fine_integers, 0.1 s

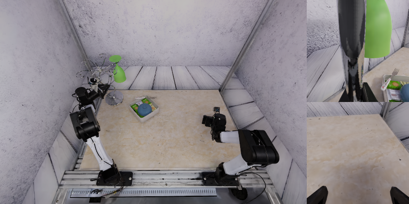R 385 -344 87, 85 -21 -48, -21 -98 6, 86. L 536 410 262, 76 -65 5, -65 -76 -5, 10. Camera -145 83 882, 65 0 -76, 0 -100 0
38543,-34444,8687,25648,-2355,15060,8620,53552,40999,26162,17559,-7006,18812,1024

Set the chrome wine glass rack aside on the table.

38548,-34446,8703,25644,-2358,15068,8620,54090,41799,20121,18126,-5943,17986,0
